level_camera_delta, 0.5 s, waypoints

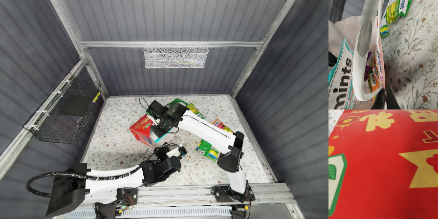R -28 592 331, -25 94 24, 71 1 70, 48. L 6 642 273, 15 38 91, 41 82 -41, 2. Camera 797, 0 78 63, 100 0 0

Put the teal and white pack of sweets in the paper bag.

R493512506500501499495 L501499500500500500498
